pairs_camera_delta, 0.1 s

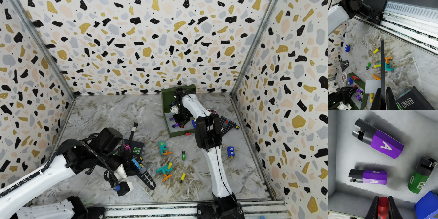R 105 93 1011, -1 68 74, 83 -40 38, 14. L -111 242 652, 66 53 54, -70 69 18, 5. Camera 884, 0 -64 -77

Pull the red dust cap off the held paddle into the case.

R: position x=+14 y=+12 z=+5 rotation rx=-0.6 ry=+3.4 rz=-0.9 grip=-14 | L: position x=+0 y=+0 z=+0 grip=-5
